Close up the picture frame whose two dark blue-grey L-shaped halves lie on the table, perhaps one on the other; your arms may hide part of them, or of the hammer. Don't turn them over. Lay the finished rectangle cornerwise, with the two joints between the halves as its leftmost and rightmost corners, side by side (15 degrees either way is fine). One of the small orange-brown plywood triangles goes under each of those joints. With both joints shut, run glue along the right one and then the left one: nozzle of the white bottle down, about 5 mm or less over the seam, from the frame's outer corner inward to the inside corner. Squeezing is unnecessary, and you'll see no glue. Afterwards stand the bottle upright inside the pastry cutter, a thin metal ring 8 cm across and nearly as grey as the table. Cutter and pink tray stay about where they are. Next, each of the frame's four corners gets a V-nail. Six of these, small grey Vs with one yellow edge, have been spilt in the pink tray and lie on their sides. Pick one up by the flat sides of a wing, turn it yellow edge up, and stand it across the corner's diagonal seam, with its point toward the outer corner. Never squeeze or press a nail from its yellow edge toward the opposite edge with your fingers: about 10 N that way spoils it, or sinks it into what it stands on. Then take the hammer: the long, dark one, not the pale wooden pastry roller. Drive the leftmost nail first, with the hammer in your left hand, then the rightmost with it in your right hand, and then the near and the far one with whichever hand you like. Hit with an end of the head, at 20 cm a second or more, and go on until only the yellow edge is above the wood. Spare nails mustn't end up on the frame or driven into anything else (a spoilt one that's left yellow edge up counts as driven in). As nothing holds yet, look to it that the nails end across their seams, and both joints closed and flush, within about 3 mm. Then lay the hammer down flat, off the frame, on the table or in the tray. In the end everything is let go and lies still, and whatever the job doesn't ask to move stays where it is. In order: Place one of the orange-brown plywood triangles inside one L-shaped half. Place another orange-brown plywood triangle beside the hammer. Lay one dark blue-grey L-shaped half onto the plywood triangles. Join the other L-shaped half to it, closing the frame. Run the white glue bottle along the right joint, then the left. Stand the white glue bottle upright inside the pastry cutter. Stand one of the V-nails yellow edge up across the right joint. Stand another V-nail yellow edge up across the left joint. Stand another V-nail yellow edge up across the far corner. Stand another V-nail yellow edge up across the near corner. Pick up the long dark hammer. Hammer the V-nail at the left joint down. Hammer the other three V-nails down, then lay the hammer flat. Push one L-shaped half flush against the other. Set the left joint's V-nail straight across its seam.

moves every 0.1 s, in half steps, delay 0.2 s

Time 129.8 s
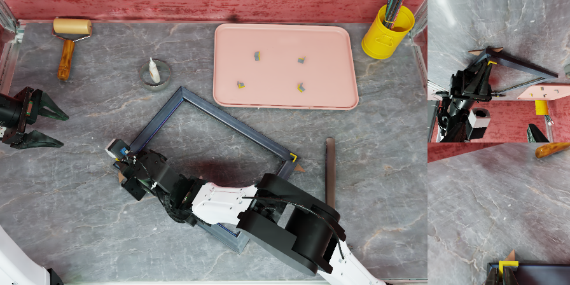C566 R447702326426543551556500583002 L425674331567575498501502600054

hold
R500498500500502500516
R500498500500502500516
R500500500500500500511
hold
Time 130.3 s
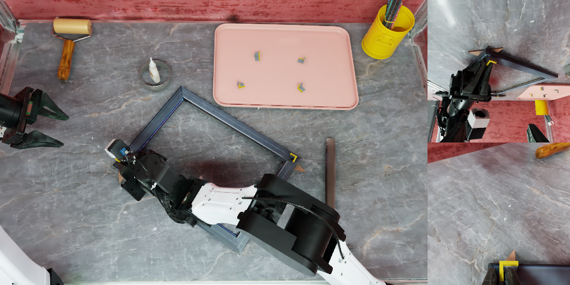C566 R447702326426543551556500583011 L425674331567575498501502600054

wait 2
R505466497
R510434493
R532414499500498494500
R546392507503494490500
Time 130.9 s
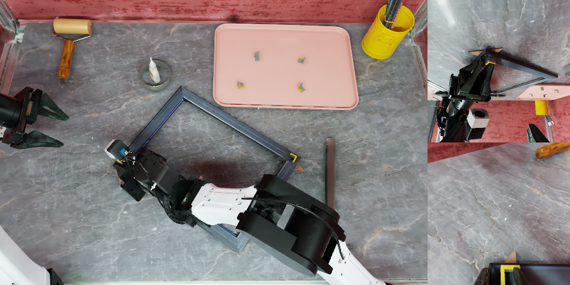C566 R447702325426544551557500583017 L425674331567575498501502600054

R584408534507484477500
R623446558508474459500
R656490574508468442500
R666514566507462433500
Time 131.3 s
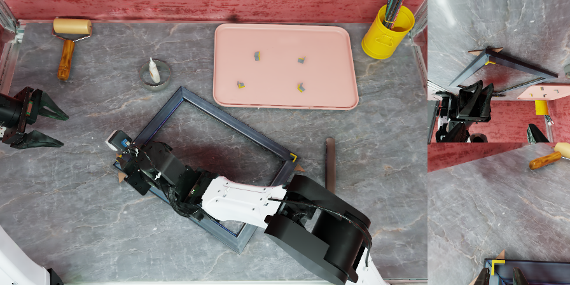C566 R454689328427547550554495584017 L425674331567575498501502600054

R659518548503454432500
R649506538502448434500
R644486541505448437500
R646478544505448439500
